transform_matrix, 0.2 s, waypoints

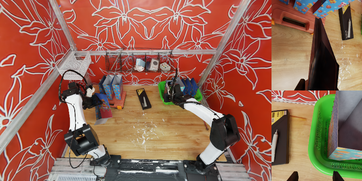R 440 -121 177, 71 16 -68, 19 -98 -3, 50. L 293 370 247, 45 -37 -81, 11 -88 46, 30. Camera -151 72 881, 67 6 -74, 7 -100 -2
right matrix: 0.674 0.189 0.714 0.440 0.107 -0.982 0.158 -0.121 0.731 -0.031 -0.682 0.177; gripper: 0.050
left matrix: 0.886 0.107 0.451 0.293 0.294 -0.883 -0.367 0.370 0.359 0.458 -0.814 0.247; gripper: 0.030

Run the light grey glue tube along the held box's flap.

right matrix: 0.700 0.162 0.696 0.443 0.101 -0.987 0.129 -0.070 0.707 -0.020 -0.707 0.152
left matrix: 0.822 -0.008 0.569 0.300 0.337 -0.799 -0.498 0.324 0.459 0.601 -0.654 0.284; gripper: 0.027
